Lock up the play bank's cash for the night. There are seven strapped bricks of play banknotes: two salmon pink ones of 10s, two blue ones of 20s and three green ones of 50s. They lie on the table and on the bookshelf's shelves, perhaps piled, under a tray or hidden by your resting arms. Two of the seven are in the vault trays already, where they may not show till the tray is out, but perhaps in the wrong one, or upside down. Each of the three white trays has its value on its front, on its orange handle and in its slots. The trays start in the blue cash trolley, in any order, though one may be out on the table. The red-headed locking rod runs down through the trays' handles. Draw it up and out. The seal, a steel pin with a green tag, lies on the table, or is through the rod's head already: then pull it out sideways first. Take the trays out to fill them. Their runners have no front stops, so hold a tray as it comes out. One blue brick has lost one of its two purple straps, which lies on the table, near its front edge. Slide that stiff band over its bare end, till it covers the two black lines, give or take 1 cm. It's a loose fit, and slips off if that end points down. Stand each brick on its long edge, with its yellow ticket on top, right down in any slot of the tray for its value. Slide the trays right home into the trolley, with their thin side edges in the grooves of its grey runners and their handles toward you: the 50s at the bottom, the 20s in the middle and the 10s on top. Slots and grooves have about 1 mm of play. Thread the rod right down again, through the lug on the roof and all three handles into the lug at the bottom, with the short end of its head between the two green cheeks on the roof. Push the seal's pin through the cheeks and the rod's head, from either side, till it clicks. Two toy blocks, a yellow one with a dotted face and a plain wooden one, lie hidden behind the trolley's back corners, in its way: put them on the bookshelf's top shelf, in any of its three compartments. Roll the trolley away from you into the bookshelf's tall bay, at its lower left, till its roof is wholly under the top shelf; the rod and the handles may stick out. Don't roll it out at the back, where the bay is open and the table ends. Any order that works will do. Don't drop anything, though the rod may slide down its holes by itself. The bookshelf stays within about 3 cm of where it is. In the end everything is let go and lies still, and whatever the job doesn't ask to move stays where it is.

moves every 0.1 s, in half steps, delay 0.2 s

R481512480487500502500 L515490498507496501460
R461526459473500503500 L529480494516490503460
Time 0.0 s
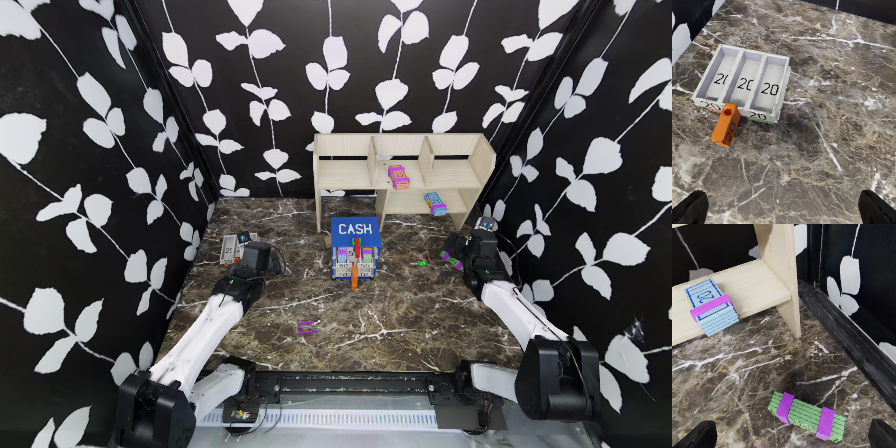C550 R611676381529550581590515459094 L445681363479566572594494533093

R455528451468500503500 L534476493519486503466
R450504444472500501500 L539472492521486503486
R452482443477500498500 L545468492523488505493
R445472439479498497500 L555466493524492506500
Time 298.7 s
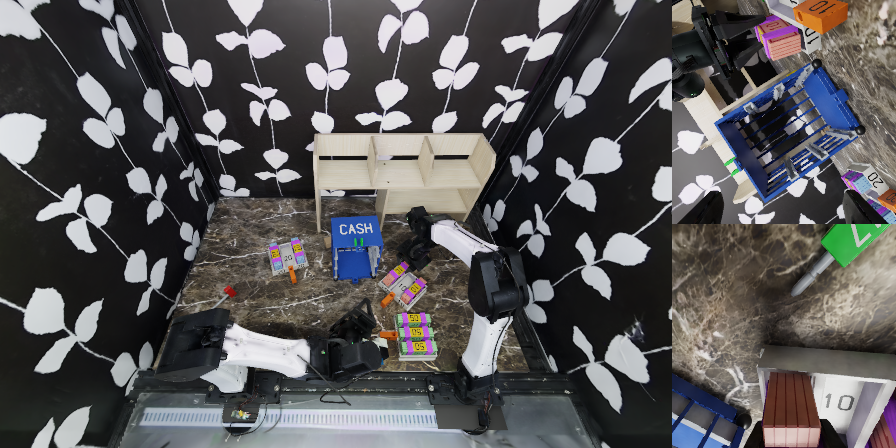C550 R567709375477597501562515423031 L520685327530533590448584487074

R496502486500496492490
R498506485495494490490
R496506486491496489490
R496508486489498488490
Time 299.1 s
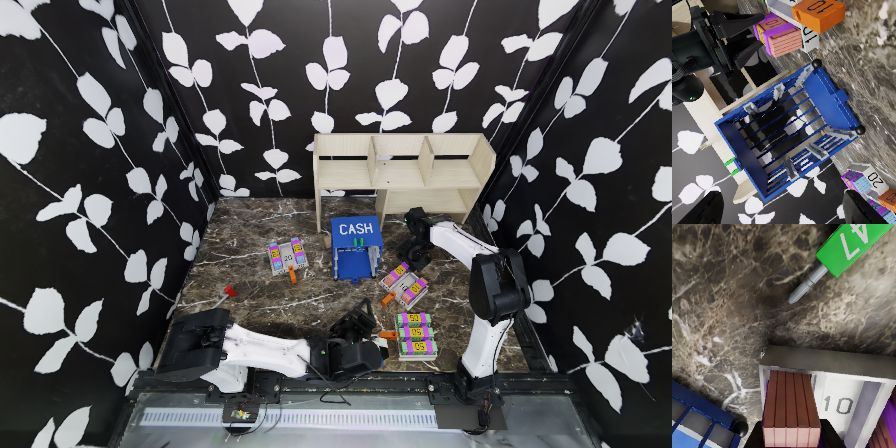C550 R567709375482598504563515423031 L520685327530533590448584487074

R495510490488500484490
R495518493486500482490
R491522495488500484490
R488522495491500486490
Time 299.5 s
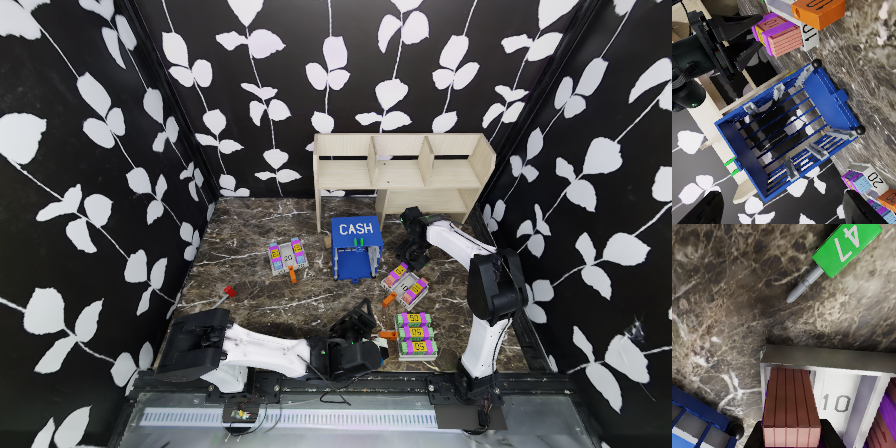C550 R567708375489599503565510424031 L520685327530533590448584487074

R484520494494498489490
R480520495495498490490
R483518495494498495490
R484516497493500499490
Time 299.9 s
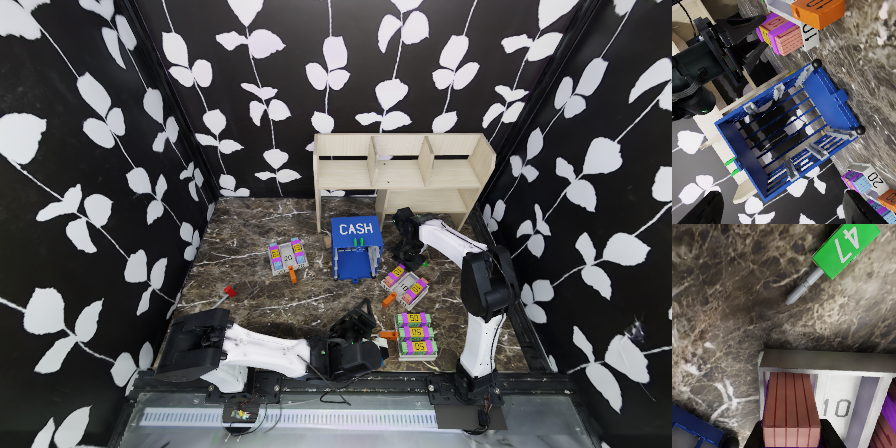C550 R566709375497600502566503425031 L520685327530533590448584487074

R487514496493500502490
R487512496493500502490
R487512496493500502490
R486512495493500502490
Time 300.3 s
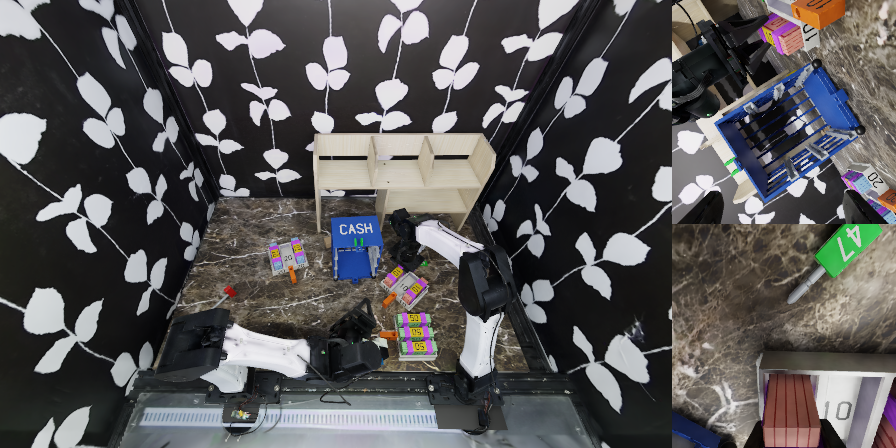C550 R565710375500600502566502425031 L520685327530533590448584487074

R487510496494500503490
R488506495
R490506496
R490504496
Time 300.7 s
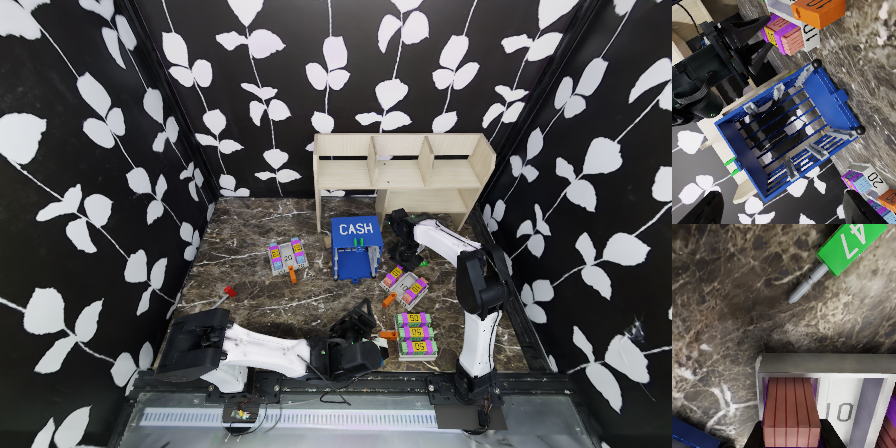C550 R565711375501600501566500425031 L520685327530533590448584487074

R493504496
R493504496
R493504496
R494504497
R497504497
R497504497
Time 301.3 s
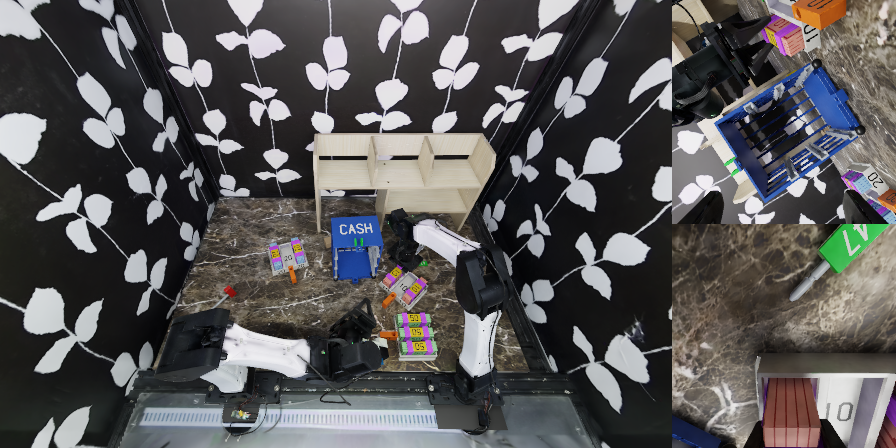C550 R565711375501600500566500425031 L520685327530533590448584487074

hold
hold
hold
hold
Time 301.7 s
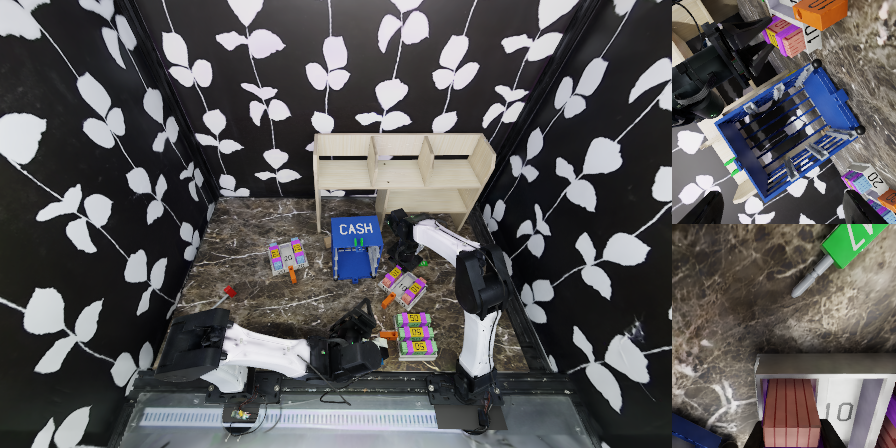C550 R564711375500600500566500425031 L520685327530533590448584487074

hold
R501502499499500499520 L504516493484500494470
R501502499499500499520 L508532485470502486470
R504502498499500499515 L513540482456502477484
R511496502 L515544481451500474500
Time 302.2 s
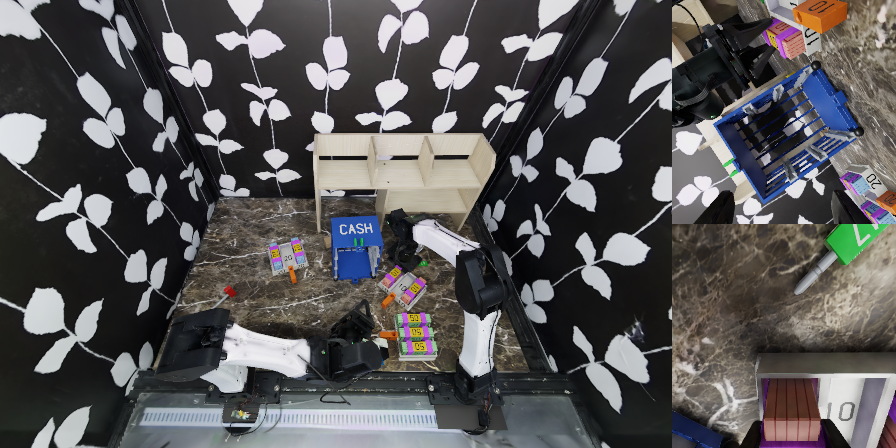C550 R563711374498600499566501425042 L521686326531535589449585485052

R517478493497502494500 L519540482448500472500
R519460482494500492500 L523534480447500469500
R512438492498500496500 L522536479447502469500
R505418512507500498500 L521536476448502472500
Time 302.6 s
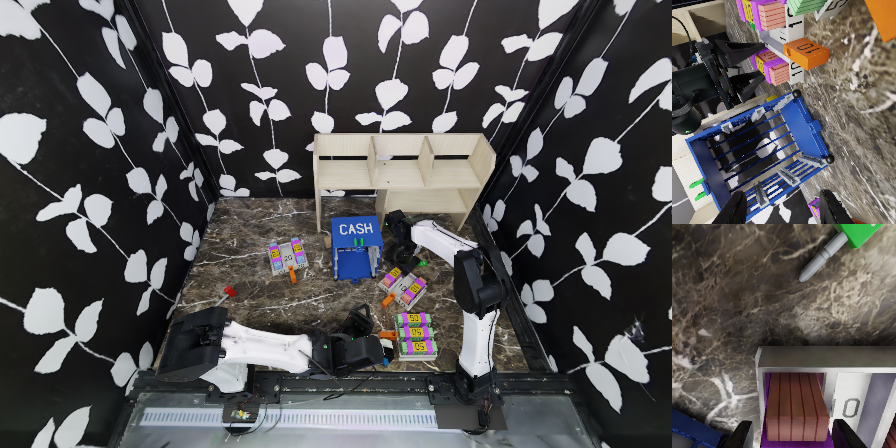C550 R562712373498600497566499425050 L523690325536548580460585466045

R505428518511500499500 L521532476446502470500
R506446511510500498500 L523528475447502469500
R511464499 L526524475449502467500
R511466499 L527520473449504467500
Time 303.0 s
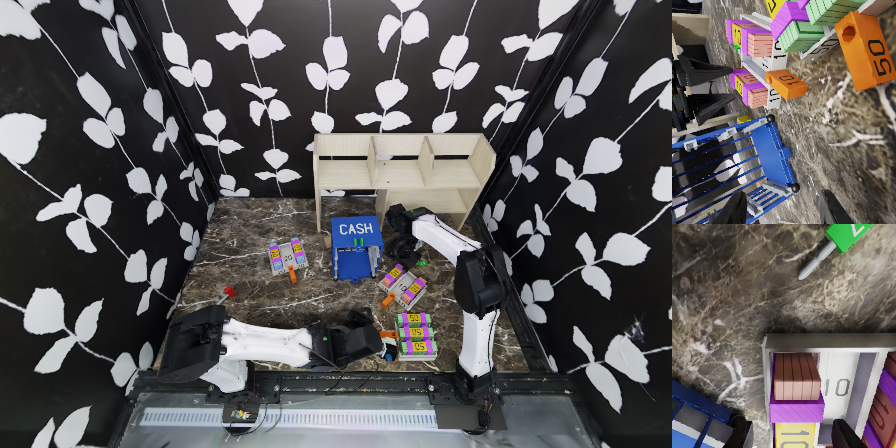C550 R562706374498600497566499425050 L526695323543561567472579446045

R510466504507502498500 L528518474449504464500
R512466505507502498500 L526520475449504464500
R507468507507500498500 L524522473447504466500
R505474507507500498500 L524524470447504466500
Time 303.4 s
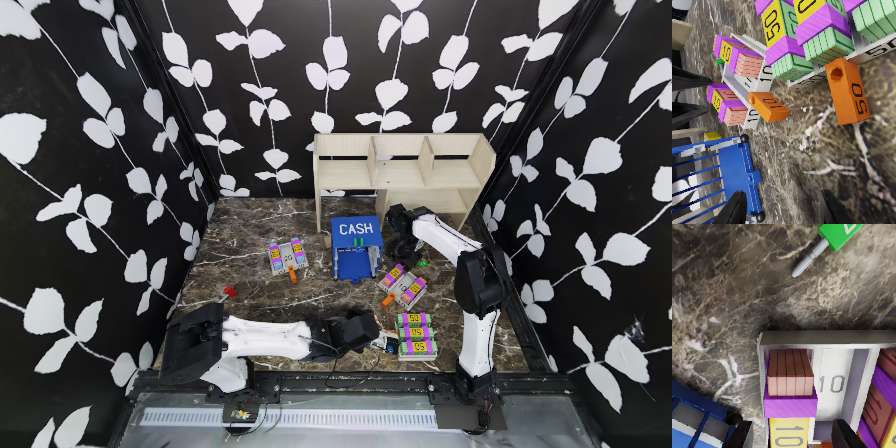C550 R562705373499600496566498425050 L529697322552567552484568429045

R503486506 L525522472447504466500
L525524469447506466500
L524526470449506467500
R501504501 L524524470449506467500
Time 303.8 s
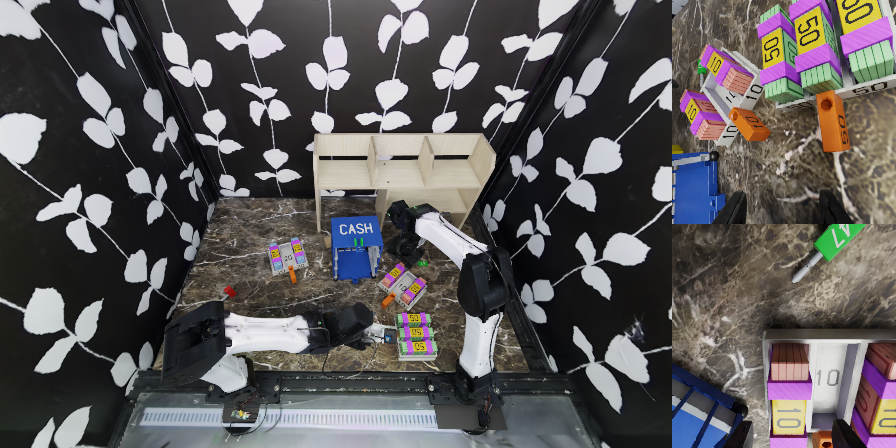C550 R563701374499600499566500425050 L532699321563569537494551414045

R499504501 L525520472449506464500
R499504501 L527516473449506464500
R499504501 L525512472450508463500
R499504501 L525508472450508463500
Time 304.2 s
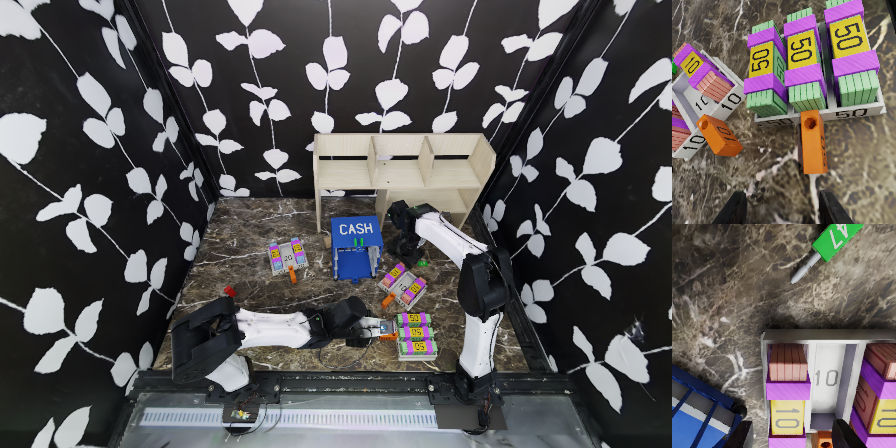C550 R563701374499600499566500425050 L534704320572566522501531405045

L517510475460506472500
L509512478471506482500
L503510481480504487500
L498514485484504491500
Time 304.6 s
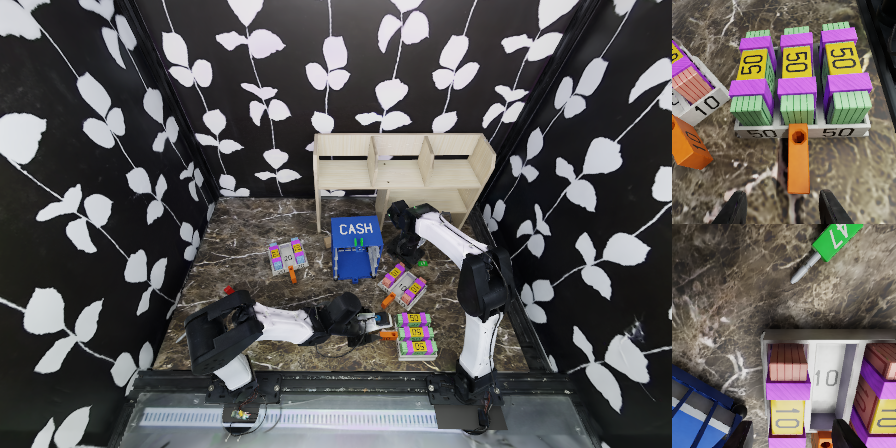C550 R563701374499600499566500425050 L536707320580560510504511401045

L495518488486504495500
L492520488489504498500
L492520488489502498500
L491518486490502499500
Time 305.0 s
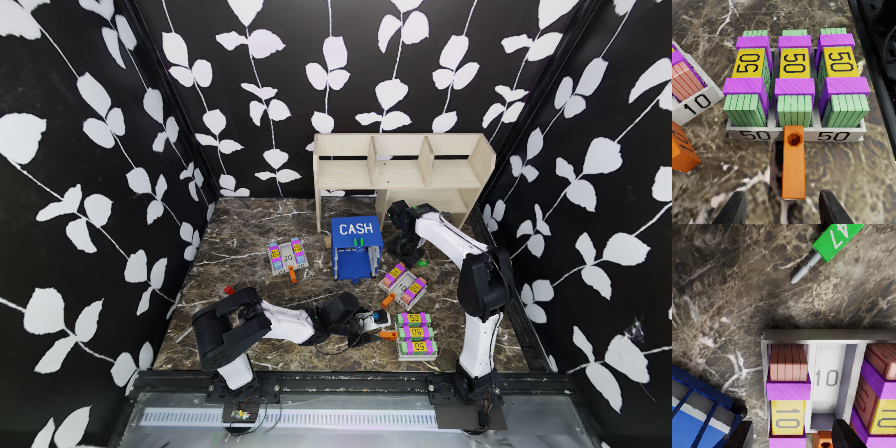C550 R563701374499600499566500425050 L537709319582557505504503400045

L494516486492502500500
L495510488493504499500
L495508488494504500500
L494506489496504499500
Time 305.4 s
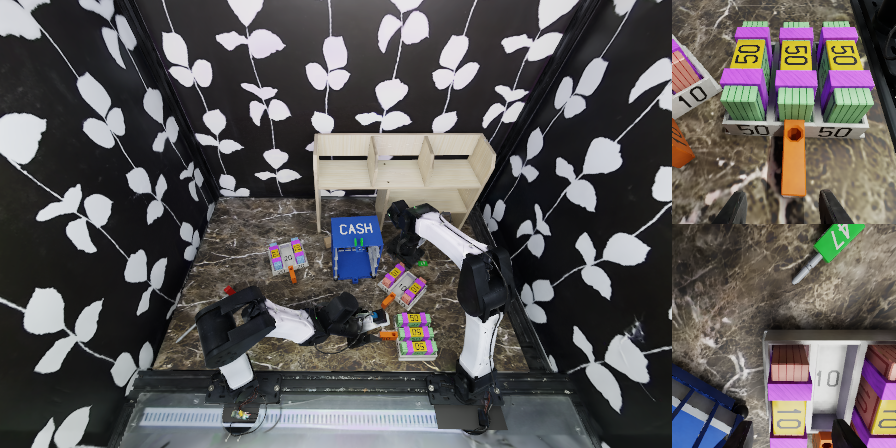C550 R563701374499600500566500425050 L536710319582557504505500400045

L494506489
L494506489
L497504492
L498502496
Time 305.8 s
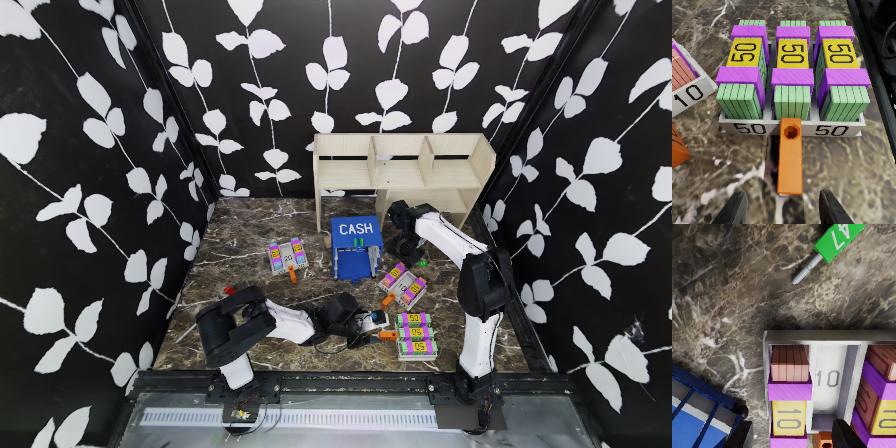C550 R563701374499600500566500425050 L536711319583556503504499400045

hold
hold
hold
hold
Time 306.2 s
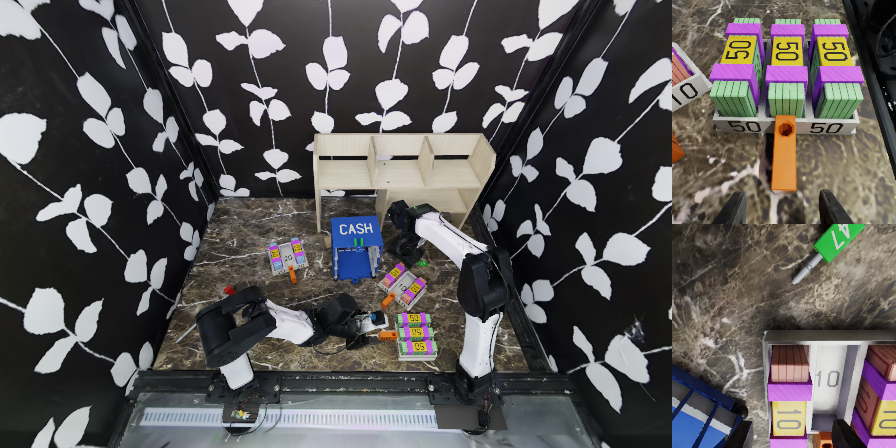C550 R563701374499600500566500425050 L536711318583556502503498400045

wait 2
L516506503501500499500
L529508504501500496500
L533506505
L537496507504500493500
L539486508505502491500
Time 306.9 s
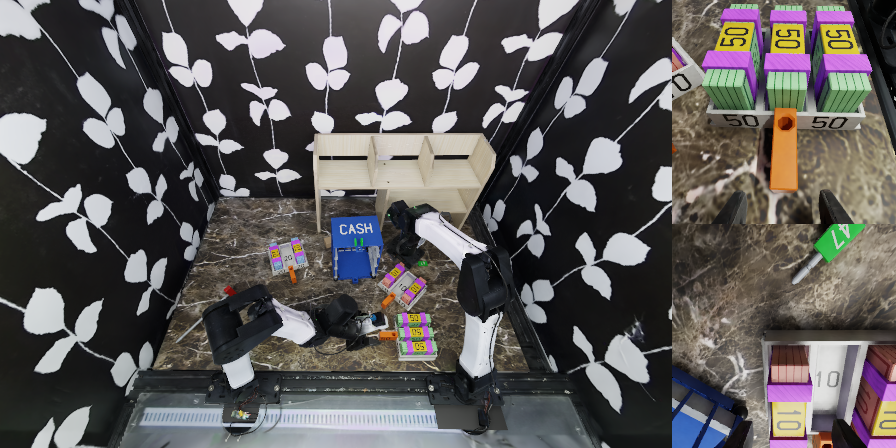C550 R563701374499600499566500425050 L536715318582558501503497400045

L536490505505502494500
L531494504504500496500
L524492503
L523494502
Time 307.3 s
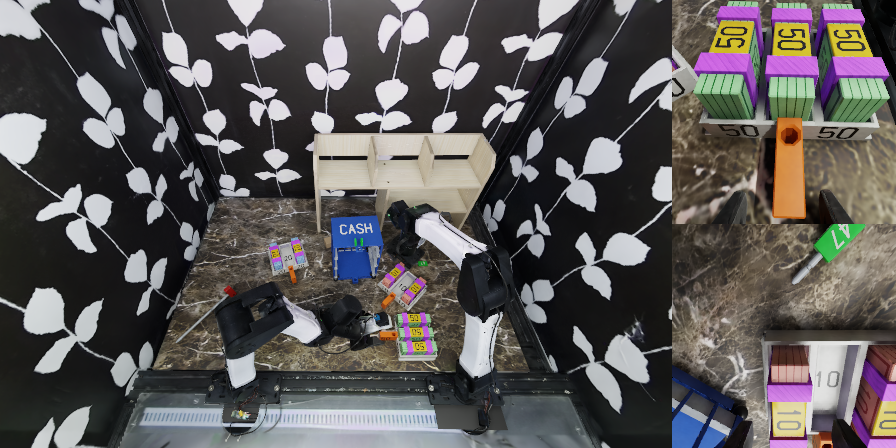C550 R563701374499600499566500425050 L539716319582557500503497400045

L523496505504500498500
L523498505
L522494506
L517492505
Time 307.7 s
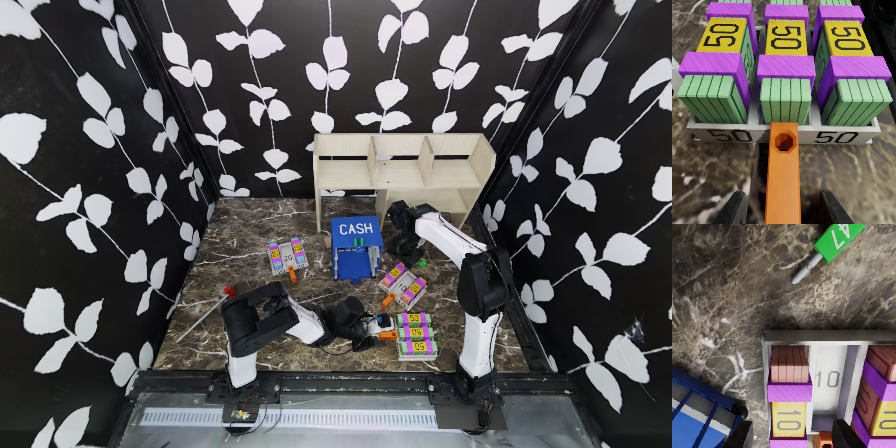C550 R563701374499600499566500425050 L541718318582557499502496400045

L514488505
L514488505
L513488506
L512490505
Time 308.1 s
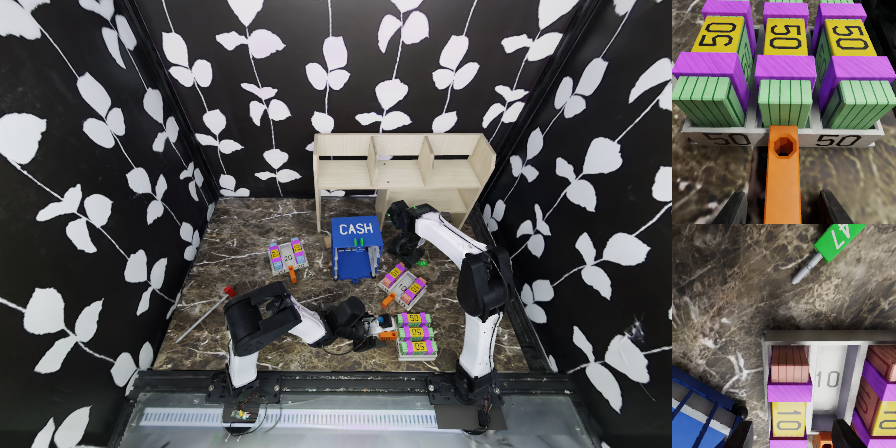C550 R563701374499600499566500425050 L542718318582557499501496400045

L506496505
hold
hold
L500500500500500500460
